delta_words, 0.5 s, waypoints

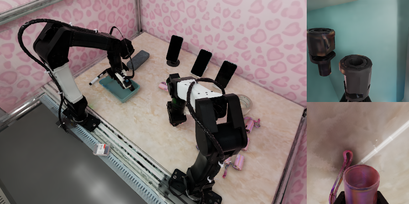R 99 686 381, -2 100 -2, 12 -2 -99, 30. L -182 685 631, -2 100 0, -81 -1 -59, 13. Camera 733, 0 81 58, 100 0 0

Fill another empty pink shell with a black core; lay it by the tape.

R left 7 up 44 near 1 ccw 22 tipleft 11 close 30 L right 32 up 66 near 34 tipaway 12 ccw 1 tipright 11 close 13
